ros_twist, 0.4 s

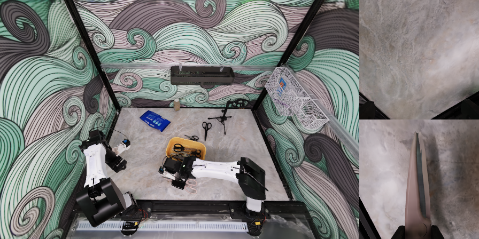R 131 70 59, 6 18 -98, 95 -31 0, 26. L 202 390 138, 14 -10 -99, -60 -80 -1, 88. Camera -124 65 893, 64 0 -77, 1 -100 1

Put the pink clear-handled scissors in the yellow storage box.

right_twist: {linear: {x: 0.002, y: 0.004, z: 0.005}, angular: {x: 0.03, y: -0.01, z: -0.01}}
right_gripper: {position: 0.020}
left_twist: {linear: {x: 0.000, y: 0.000, z: 0.000}, angular: {x: 0.00, y: 0.00, z: 0.00}}
left_gripper: {position: 0.089}
